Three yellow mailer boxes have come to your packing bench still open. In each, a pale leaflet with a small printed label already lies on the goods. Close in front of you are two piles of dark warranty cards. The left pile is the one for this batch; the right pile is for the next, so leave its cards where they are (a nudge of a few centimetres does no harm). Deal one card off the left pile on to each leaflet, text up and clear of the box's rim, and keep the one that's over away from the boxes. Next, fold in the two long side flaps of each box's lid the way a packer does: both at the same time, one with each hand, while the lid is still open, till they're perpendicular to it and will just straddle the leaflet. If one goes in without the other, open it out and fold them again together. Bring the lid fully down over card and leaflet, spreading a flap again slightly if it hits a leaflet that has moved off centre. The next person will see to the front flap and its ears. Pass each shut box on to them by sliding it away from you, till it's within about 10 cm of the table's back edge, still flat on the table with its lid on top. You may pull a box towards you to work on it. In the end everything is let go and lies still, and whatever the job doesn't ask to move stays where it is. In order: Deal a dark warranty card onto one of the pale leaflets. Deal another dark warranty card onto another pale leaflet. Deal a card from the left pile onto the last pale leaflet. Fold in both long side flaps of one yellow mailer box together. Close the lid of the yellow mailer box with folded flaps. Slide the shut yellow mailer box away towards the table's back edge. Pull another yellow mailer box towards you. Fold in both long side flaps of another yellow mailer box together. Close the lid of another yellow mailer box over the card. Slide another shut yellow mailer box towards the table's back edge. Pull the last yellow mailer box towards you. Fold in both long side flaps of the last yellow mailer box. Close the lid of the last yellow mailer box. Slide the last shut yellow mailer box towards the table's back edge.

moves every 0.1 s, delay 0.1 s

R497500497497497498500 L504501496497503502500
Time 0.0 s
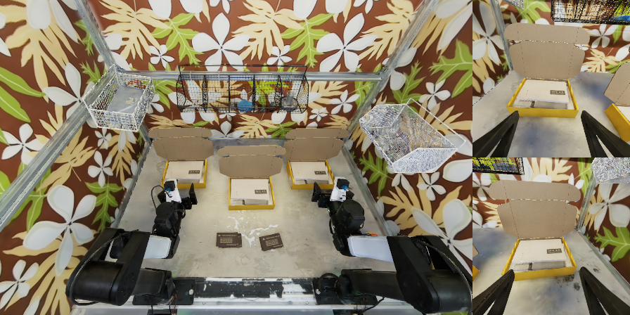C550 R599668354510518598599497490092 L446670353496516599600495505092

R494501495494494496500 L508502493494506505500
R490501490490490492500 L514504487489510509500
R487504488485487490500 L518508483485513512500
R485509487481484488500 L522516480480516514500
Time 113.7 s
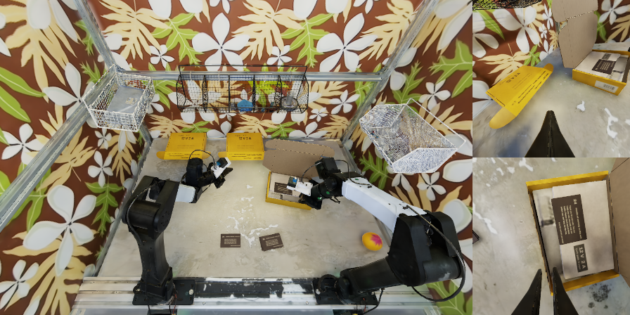C550 R574682344463589527544491589013 L502675378582523553550516415000

R507478517520504525500 L533488493494507484500
R508478518520504525500 L535488495494507484500
R511477519520504525495 L538488498495507486500
R514476519521505525495 L539488500496506488500
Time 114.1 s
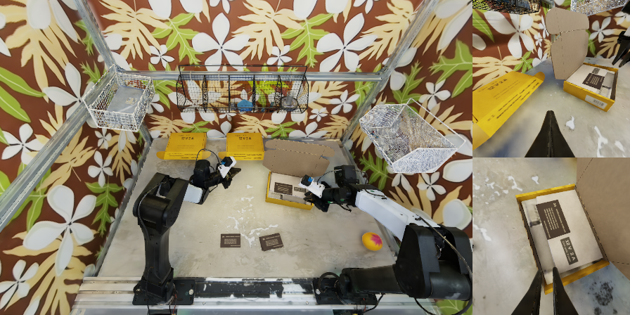C550 R580681347449575542555490583008 L513675377587515546546504412000

R517475519521505525500 L535489503498504492500
R520474519521505525500 L530491504499502494500
R524473521522505525500 L521494506499500497500
R527476521521504524500 L515497506
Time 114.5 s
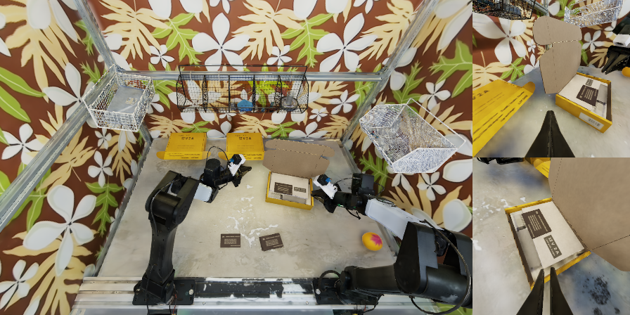C550 R587678350442558557565491575006 L522672378590511543543501410000

R530480520520504524494 L508499504
R531479519520503523494 L504501502
R522479515517501517500 L502503500
R519478513516500513500 L502503499
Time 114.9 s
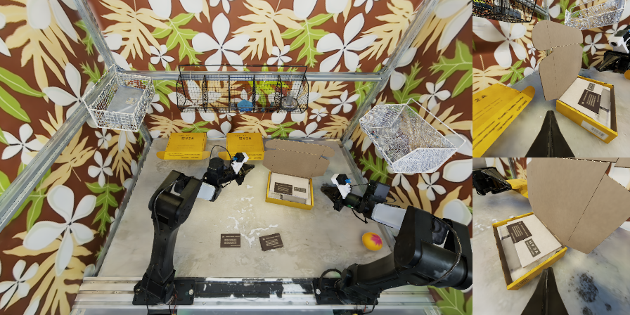C550 R598678355438537569574498567000 L524671379589510544544502410000

R518479511515499511500 L502503499
R519484509513500510500 L501502499
R518488507511500509500
R514487505510499507500
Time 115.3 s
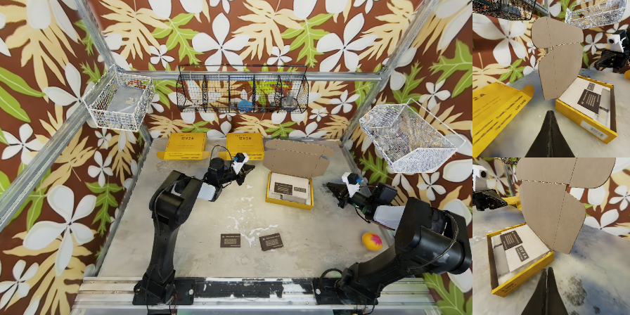C550 R604675358437524574576500565000 L524672379589511544544500410000

R511487505509499505500
R510488503508499504500
R510490503507499504500
R510492502506499504500
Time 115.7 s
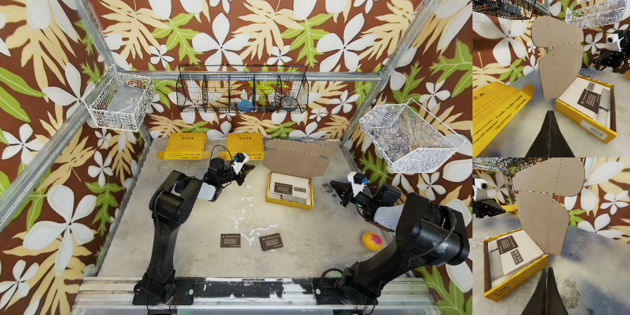C550 R607674360437517576577500564000 L524672379589511544544500410000

R511494502506499503500
R508493501505499502500
R506493501505499501500
R504492501505498500500
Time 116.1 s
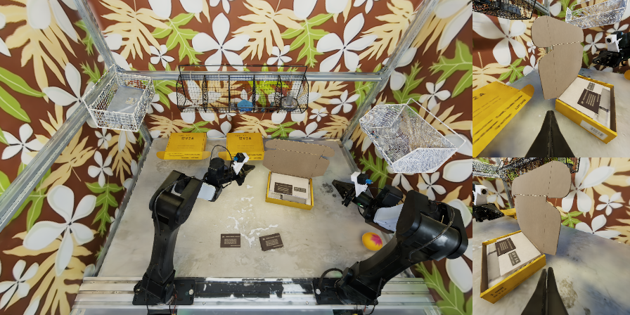C550 R609673360437513577578502563000 L524672379589511544544500410000

R503495500504498500500
R503496499503498500500
R503496499503499499500
R503497500
